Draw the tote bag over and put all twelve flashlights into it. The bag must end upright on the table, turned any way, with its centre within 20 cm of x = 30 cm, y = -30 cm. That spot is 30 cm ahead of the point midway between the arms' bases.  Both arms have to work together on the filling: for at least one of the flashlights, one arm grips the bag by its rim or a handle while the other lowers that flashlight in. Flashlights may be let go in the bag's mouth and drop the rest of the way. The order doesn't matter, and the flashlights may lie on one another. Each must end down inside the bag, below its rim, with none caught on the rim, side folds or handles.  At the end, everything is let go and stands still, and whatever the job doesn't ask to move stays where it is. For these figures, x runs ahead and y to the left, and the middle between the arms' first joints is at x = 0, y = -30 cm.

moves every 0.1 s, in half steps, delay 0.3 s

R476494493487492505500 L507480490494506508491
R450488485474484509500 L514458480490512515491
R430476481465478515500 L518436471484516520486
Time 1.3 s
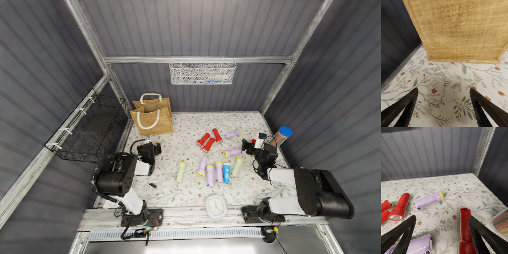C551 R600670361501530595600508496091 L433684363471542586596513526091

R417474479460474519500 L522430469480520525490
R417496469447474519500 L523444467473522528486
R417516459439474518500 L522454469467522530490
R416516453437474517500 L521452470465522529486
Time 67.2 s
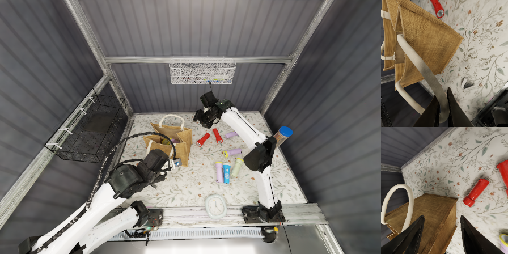C551 R516650378462586533585547475061 L467646311507582557530553421010

R544614496468526483500
R541608494470524484500
R542608493471524482500
R538602490473520483500
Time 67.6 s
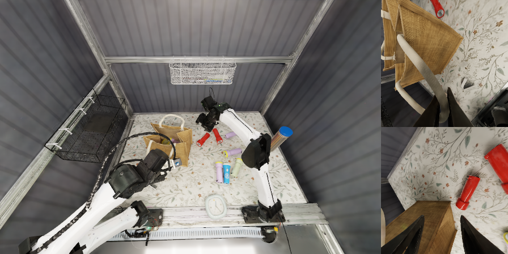C551 R521662381468591527581542458061 L467646311507582557530553421010

R537598489474518482500
R534592490475516483500
R532588488477514484500
R532584488477514484500
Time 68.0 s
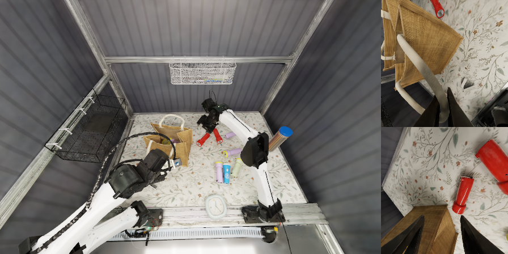C551 R523667382471592525577538449061 L467646311507582557530553421010

R532578488479512485500
R534578487479512485500
R532578486479512485500
R532578486479512485500
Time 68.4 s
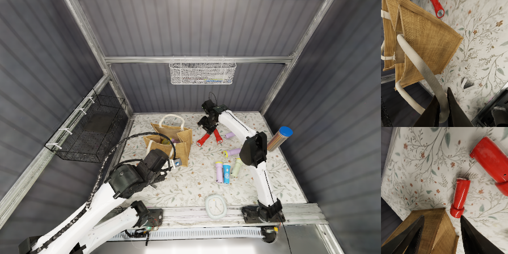C551 R525671382473594523575535444061 L467646311507582557530553421010

R529576483479508485500
R527574482480506484500
R524568483481504485500
R523562482481504485500
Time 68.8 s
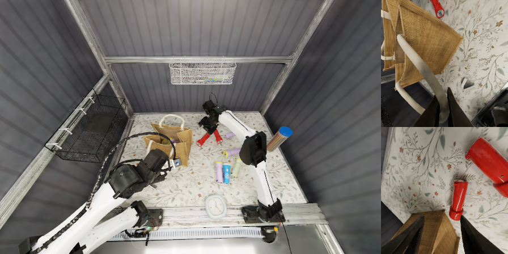C551 R526673383474594522573534441061 L467646311507582557530553421010

R523558482483504486500
R523558482483504486500
R520550482486504488500
R516534487489502492500
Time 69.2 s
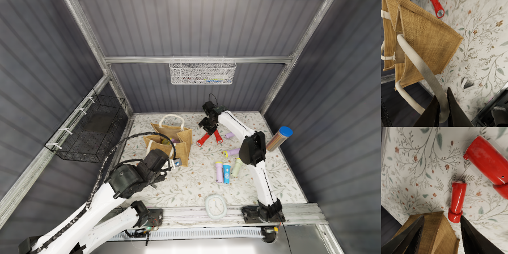C551 R527675383476595521573532440061 L467646311507582557530553421010

R511518491493502495500
R506508495
hold
hold
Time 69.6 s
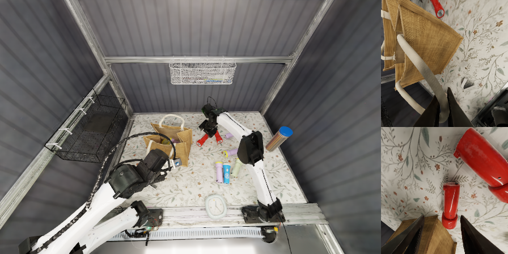C551 R529681381481597516574525437061 L467646311507582557530553421010

R497496500
R496494502
R496494502
R496494502
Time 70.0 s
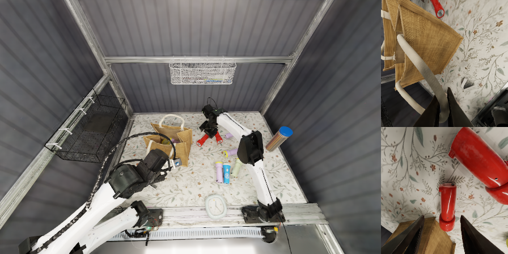C551 R530682381481597515574524437061 L467646311507582557530553421010

R497494500
R497494500
R497494500
R497496500
R495516497
R492536494
R493552495
R492548504
R488536514509500504500
R487534515509500504500
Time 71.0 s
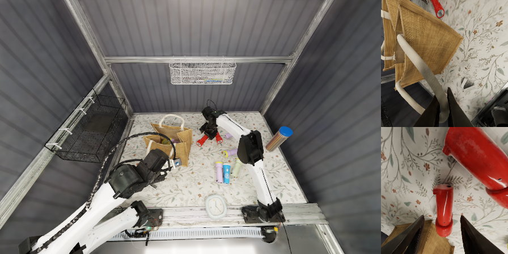C551 R531689379483598511574520435061 L467646311507582557530553421010

R486522517509500504500
R486518520507500505500
R488516514
R492518509
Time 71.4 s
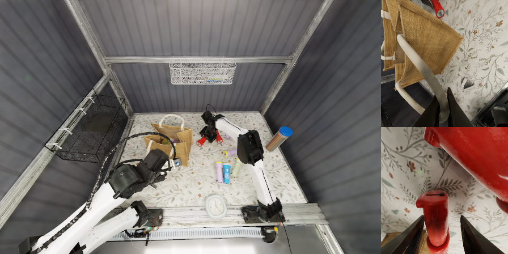C551 R530695379482598513573522436061 L467646311507582557530553421010

R493518507502498501460
R495518504500498500460
R494520501500498500460
R494520501498500499465
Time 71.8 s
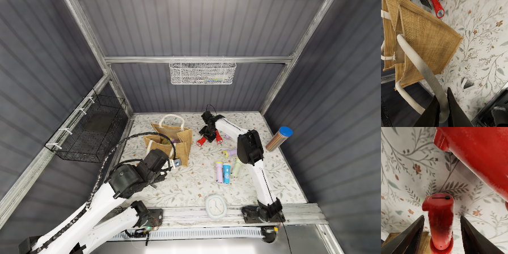C551 R529695381481597515573524436043 L467646311507582557530553421010

R496520499498500499465
R497518500498498499465
R493472495503494502490
R494426491508490503490
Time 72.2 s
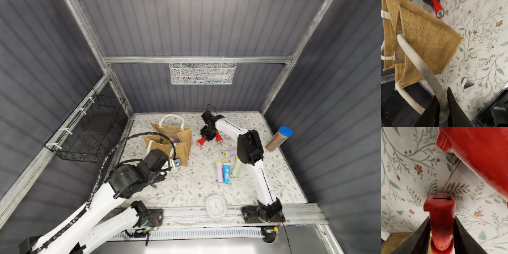C551 R529695381481597516573525436035 L467646311507582557530553421010

R489384480515478506490
R486342471525468510490
R486346475524472512490
R481330472530468513490
R477334467530464513490
R473334452530456509490
R477364460524466507490
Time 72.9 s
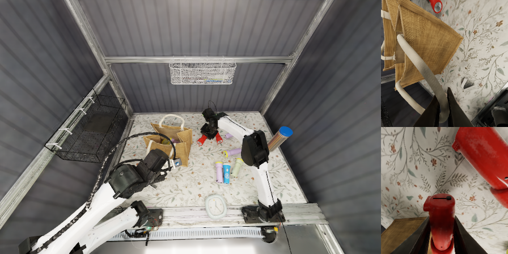C551 R528680379477595522579532447035 L467646311507582557530553421010

R476358457527464507490
R473352459530462506490
R466332457536458508490
R470348467533466508490
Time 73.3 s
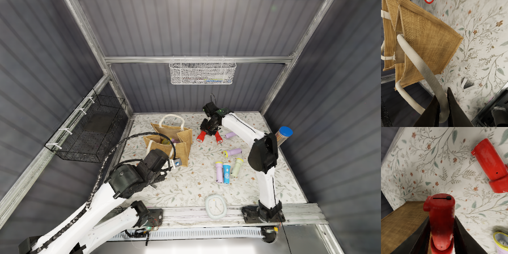C551 R524665374471592527585538464035 L467646311507582557530553421010

R468344468538468512490
R467350470541468514490
R457350470546466515490
R446342472553466518490
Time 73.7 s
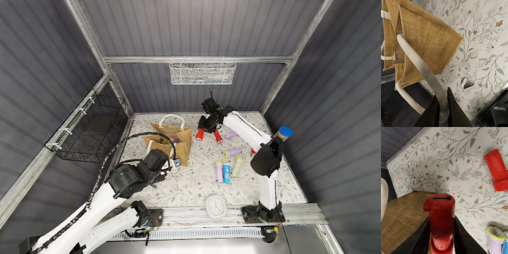C551 R519651370465588532589541483035 L467646311507582557530553421010

R458360483546474518490
R452362488550476520490
R447362492553476522490
R432364489557476523490
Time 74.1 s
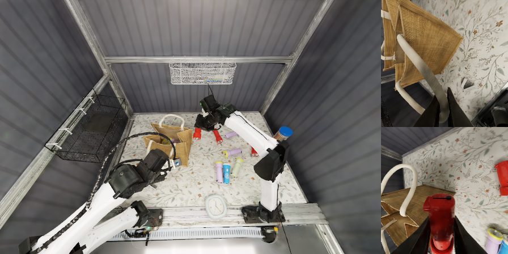C551 R512640366457582538589545503035 L467646311507582557530553421010

R421362484559474524490
R445380488547482520490
R445392491543484518490
R444398493543486515490
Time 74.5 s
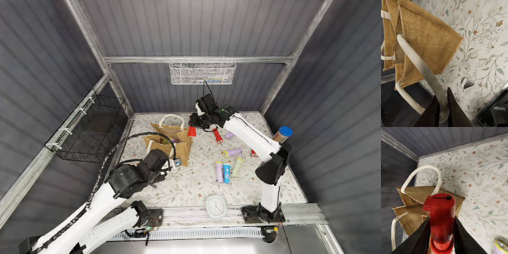C551 R502632364449573545586547521035 L467646311507582557530553421010

R428402491546484515490
R411408487544480514490
R406428491543480508490
R410446496541482504490
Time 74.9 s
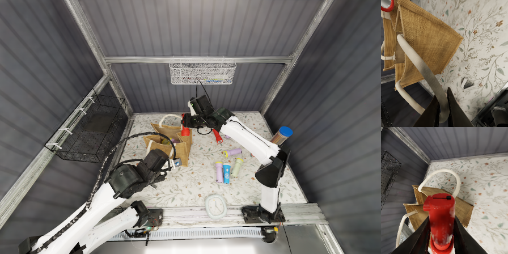C551 R493627362443565550582546534035 L467646311507582557530553421010

R423466495541480494490
R429474494542478488490
R445482496541476483490
R455488495540474477490
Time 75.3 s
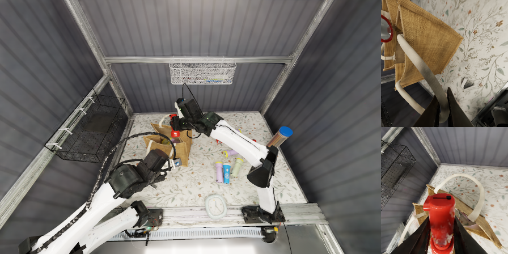C551 R477628359439560551579538549035 L467646311507582557530553421010

R470496498536474476490
R481498499530476477490
R490498498526480479490
R494490498522484486490
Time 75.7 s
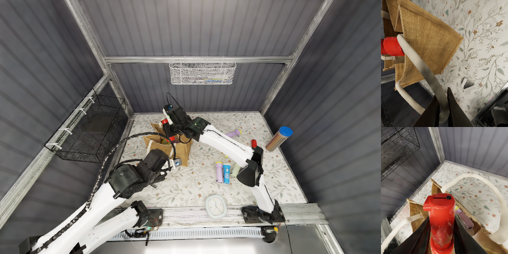C551 R469635358441562551575519563035 L467646311507582557530553421010

R495482497517488493490
R495478497516490499490
R497482498513492499490
R495484497512492501490
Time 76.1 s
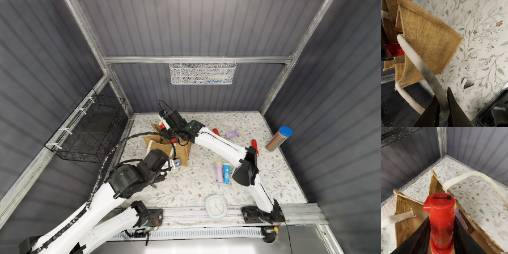C551 R468641358444566551571506570036 L467646311507582557530553421010

R494472498512494504490
R491470499513494506490
R491468499513494506490
R492466497511496508490
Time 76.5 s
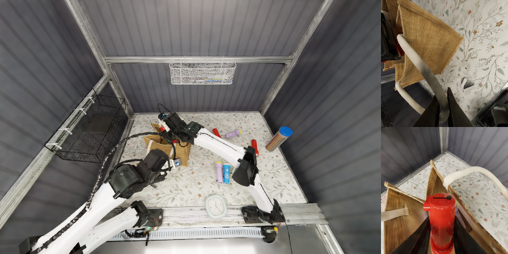C551 R468646357446568550569502572036 L467646311507582557530553421010

R497464498508496506490
R501462498508498506490
R504462498505498506490
R504462498505498506490
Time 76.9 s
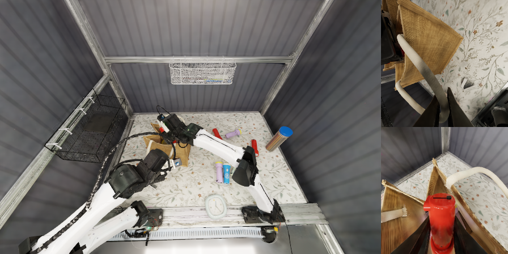C551 R467647357445567551568500573036 L467646311507582557530553421010

R504462498505498506490
R502462497505498506490
R504464498505500506490
R501464498505500506490
R500466500505500506490
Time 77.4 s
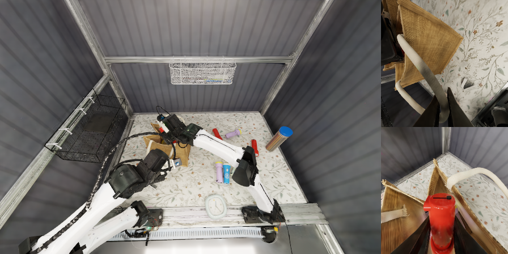C551 R467647357445567551567499574036 L467646311507582557530553421010

R499470502504500505490
R497478500
R496486502
R496488502
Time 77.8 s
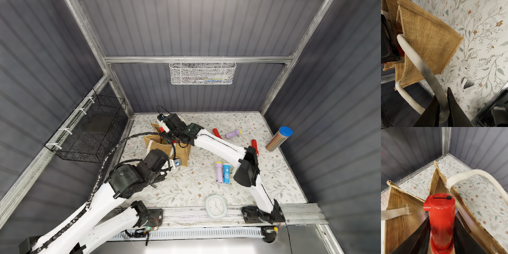C551 R468644357444566551567499574036 L467646311507582557530553421010

R496490502
R497494500
hold
R500508500
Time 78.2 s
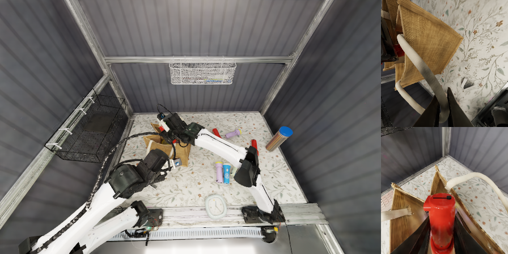C551 R467642357444564552567500574036 L467646311507582557530553421010

R500510500
R500510500
R501510498
R501510498
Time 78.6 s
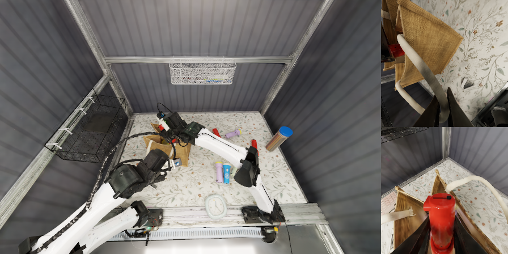C551 R467641357443564552567500574036 L467646311507582557530553421010

R501510498
R501510498
R500510500498500499523
R500508500498500499523
R500508500498500499521
R500508500
R500508500
R500508500
R500508500
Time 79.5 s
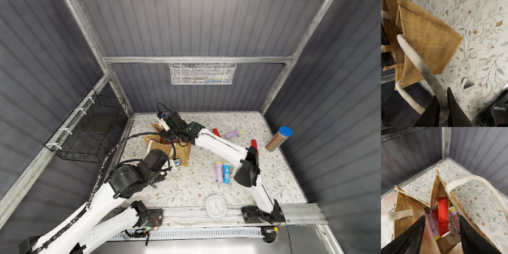C551 R467641357443564552567500574057 L467646311507582557530553421010

R500508500
R500508500
R500508500
R500508500
R500508500
R500508500
R500508500
R500508500
R500508500
R500508500
R500508500
R500508500
R500506500
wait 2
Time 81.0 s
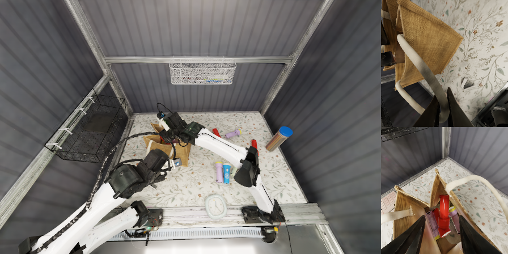C551 R467641357443564552567500574057 L467646311507582557530553421010

hold
R522484493494504498500
R545466488488510496500
R554458486488512496500
R571440486484518499500
R585422486482524502500
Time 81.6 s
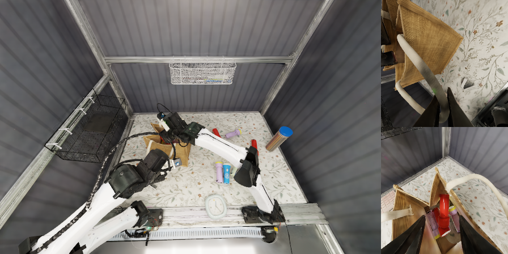C551 R469643356445567551568500573057 L467646311507582557530553421010

R606418488477532501500
R616424488474536502500
R617436489474538502500
R617450489473538501500
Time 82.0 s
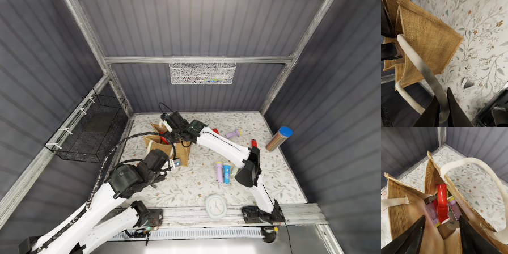C551 R477642354453575547574504568057 L467646311507582557530553421010

R616464488472540502500 L505476506
R613476488470542501500 L510452510
R611488484469542503500 L519442518
R608496485471542504500 L528438527
